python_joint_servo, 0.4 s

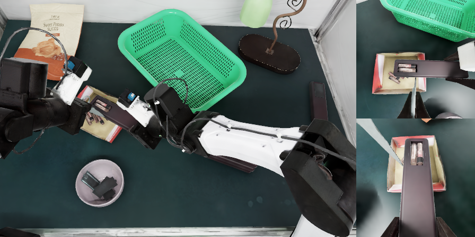R joints 48 108 65 -1 -8 -8, 314 79 81, 37 62 -69, 86 -51 0, 47. L joints -14 69 53 -33 12 11, 314 192 172, 55 -35 -75, -50 -86 4, 4. Camera -7 6 728, 47 -5 -88, -1 -100 5
right.servo_j([0.834, 1.889, 1.140, -0.012, -0.142, -0.138])
right.gripper.move(0.047)
left.servo_j([-0.249, 1.212, 0.919, -0.582, 0.217, 0.198])
left.gripper.move(0.004)

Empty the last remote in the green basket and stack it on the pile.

right.servo_j([0.830, 1.888, 1.140, -0.024, -0.154, -0.147])
right.gripper.move(0.000)
left.servo_j([-0.253, 1.210, 0.935, -0.520, 0.208, 0.179])
left.gripper.move(0.000)
